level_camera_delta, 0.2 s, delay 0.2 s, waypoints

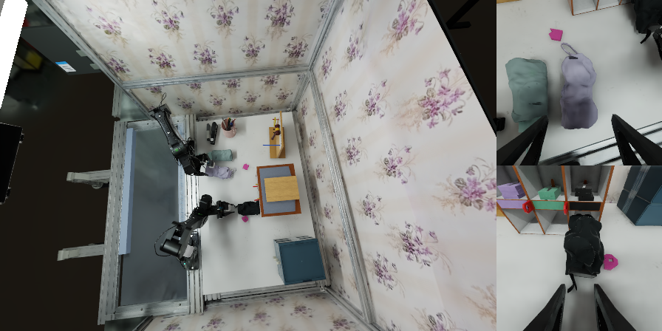R -104 1232 73, 91 40 9, 11 -2 -99, 36. L -253 1178 316, 57 82 -10, -16 -1 -99, 86. Camera 1279, 0 96 27, 100 0 0

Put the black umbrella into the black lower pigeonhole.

R533513494502504499480 L500500500500500500501
